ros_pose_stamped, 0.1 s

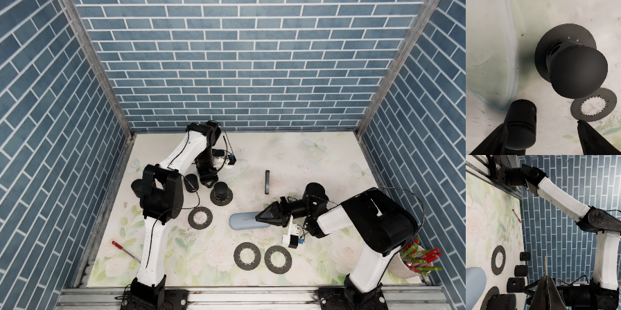R 212 -26 157, -22 97 -1, 1 1 100, 2. L 411 160 97, -2 1 -100, -95 -30 2, 73. Camera -130 62 889, 64 0 -77, -1 -100 0
right_pose: {position: {x: 0.2125, y: -0.0259, z: 0.1573}, orientation: {x: 0.076, y: -0.705, z: -0.700, w: 0.083}}
right_gripper: {position: 0.0020}
left_pose: {position: {x: 0.4108, y: 0.1602, z: 0.0971}, orientation: {x: 0.806, y: -0.592, z: -0.013, w: 0.003}}
left_gripper: {position: 0.0734}

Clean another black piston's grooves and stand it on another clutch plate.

right_pose: {position: {x: 0.2124, y: -0.0259, z: 0.1572}, orientation: {x: 0.076, y: -0.705, z: -0.700, w: 0.083}}
right_gripper: {position: 0.0000}
left_pose: {position: {x: 0.4181, y: 0.1825, z: 0.1027}, orientation: {x: 0.633, y: -0.774, z: -0.008, w: 0.001}}
left_gripper: {position: 0.0743}
